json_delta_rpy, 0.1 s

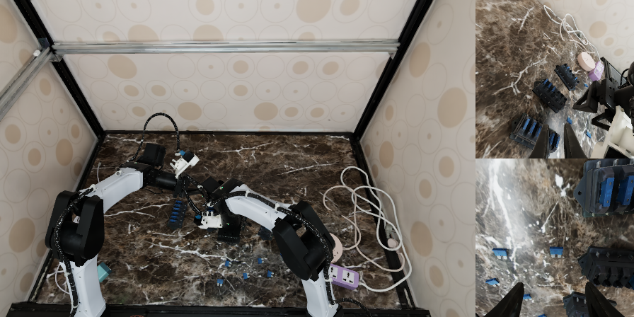R 269 -57 63, -2 -2 -100, 99 -17 -1, 64. L 394 43 141, -3 -90 -43, -79 -24 56, 15. Camera -100 -74 929, 62 -1 -79, -2 -100 -1

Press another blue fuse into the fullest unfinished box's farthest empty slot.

{"right": {"position": {"x": 0.9, "y": 0.5, "z": -2.0}, "rotation": {"roll": 0.5, "pitch": -0.2, "yaw": -0.1}, "grip": 0.62}, "left": {"grip": 0.17}}
